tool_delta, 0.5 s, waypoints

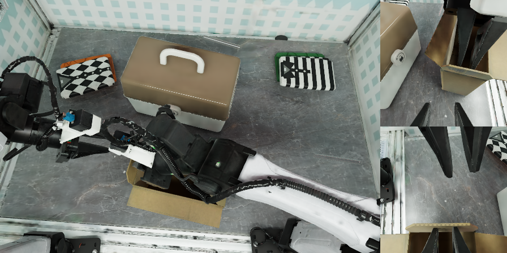R -112 581 161, -71 69 16, 23 1 97, 12. L -189 566 200, 83 56 1, 1 0 -100, 30. Camera 807, 1 92 39, 100 -1 0

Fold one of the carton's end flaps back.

R505498512499497504499 L500501500499499499499
